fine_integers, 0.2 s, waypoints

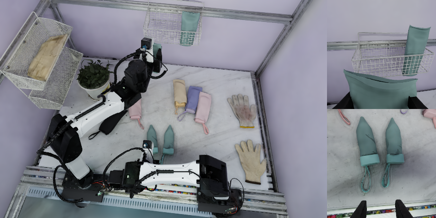R 87 10 137, 58 -15 -80, -3 -99 17, 35. L 472 47 406, 99 -15 5, -15 -99 -1, 54. Camera -124 -39 991, 48 3 -87, 10 -99 3
8676,993,13688,28331,319,9021,3459,47215,4701,40556,20963,-1647,21959,5419

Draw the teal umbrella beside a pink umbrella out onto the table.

8662,989,13676,28345,329,9029,3508,47331,4706,40638,20946,-1651,22015,4246
